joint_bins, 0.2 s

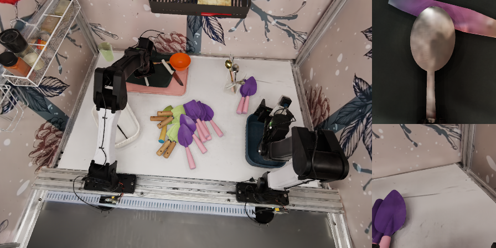R joints -2 88 10 69 12 7, 356 -355 124, 95 -25 -18, -27 -96 -7, 88. L joints -8 143 121 -45 -12 -28, 568 261 25, 38 17 -91, 38 -93 -1, 9. Camera -131 -3 843, 45 2 -89, 7 -100 1

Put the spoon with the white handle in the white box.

128 128 128 128 128 128 255 128 117 133 109 128 128 0
